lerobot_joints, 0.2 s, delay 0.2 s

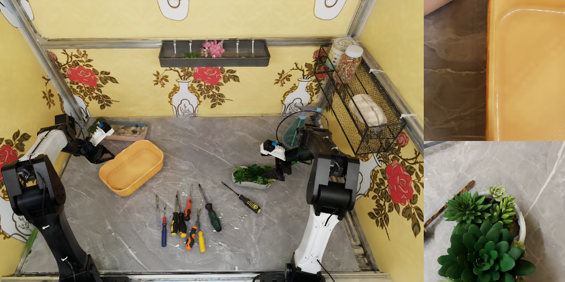R joints -12 117 88 -64 -52 -98, 391 -257 109, 11 77 -63, 99 -12 4, 92. L joints 17 120 96 -53 33 52, 455 350 103, 34 -46 -82, -67 -73 14, 45. Camera -130 -63 889, 63 0 -77, -1 -100 -1
{"right_j1.pos": -12.3, "right_j2.pos": 117.2, "right_j3.pos": 88.0, "right_j4.pos": -64.4, "right_j5.pos": -51.6, "right_j6.pos": -97.7, "right_grip.pos": 100, "left_j1.pos": 17.0, "left_j2.pos": 119.6, "left_j3.pos": 96.0, "left_j4.pos": -53.2, "left_j5.pos": 32.7, "left_j6.pos": 52.4, "left_grip.pos": 49}

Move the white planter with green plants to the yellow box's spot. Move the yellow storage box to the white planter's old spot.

{"right_j1.pos": -12.1, "right_j2.pos": 117.7, "right_j3.pos": 88.0, "right_j4.pos": -66.7, "right_j5.pos": -52.4, "right_j6.pos": -97.9, "right_grip.pos": 100, "left_j1.pos": 17.0, "left_j2.pos": 119.6, "left_j3.pos": 96.0, "left_j4.pos": -53.1, "left_j5.pos": 32.7, "left_j6.pos": 52.4, "left_grip.pos": 49}
